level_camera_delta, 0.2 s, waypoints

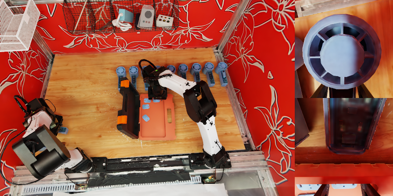R 53 865 450, 0 100 0, 100 0 1, 48. L -486 856 269, -30 95 4, 14 0 99, 47. Camera 888, 0 88 47, 100 0 0

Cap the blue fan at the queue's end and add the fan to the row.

R500500500500500500499 L500500500500500500496
